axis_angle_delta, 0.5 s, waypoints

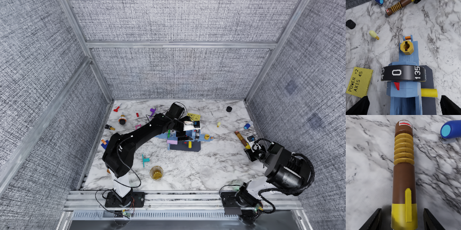R 286 -438 21, 73 7 -68, 33 -91 25, 50. L 320 -49 173, 14 -70 -70, -96 7 -27, 89. Camera -132 55 878, 63 0 -78, 0 -100 0

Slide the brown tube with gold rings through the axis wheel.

right position: 0.1 -0.1 0.9; rotation: -0.01 -1.00 0.06 0.7; gripper: 1.6
left position: 0.0 0.0 0.0; rotation: -0.68 0.36 -0.64 0.1; gripper: 8.9
